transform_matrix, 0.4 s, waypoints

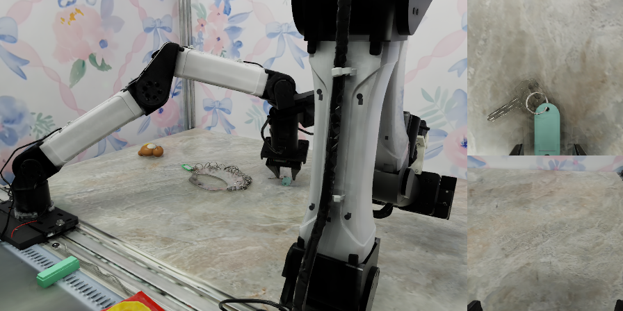R 385 -310 81, 90 -10 -41, -8 -99 7, 91. L 458 -8 29, 43 17 -89, 34 -94 -2, 33. Camera -304 -423 361, 76 57 -31, 60 -80 -1
right matrix: 0.420 -0.076 0.904 0.385 0.035 -0.994 -0.100 -0.310 0.907 0.074 -0.415 0.081; gripper: 0.091
left matrix: 0.837 0.339 0.429 0.458 0.293 -0.941 0.172 -0.008 0.462 -0.019 -0.887 0.029; gripper: 0.033

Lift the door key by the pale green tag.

right matrix: 0.419 -0.076 0.905 0.385 0.035 -0.994 -0.100 -0.310 0.907 0.073 -0.414 0.081
left matrix: 0.840 0.334 0.427 0.460 0.294 -0.942 0.159 -0.008 0.456 -0.008 -0.890 0.009; gripper: 0.034
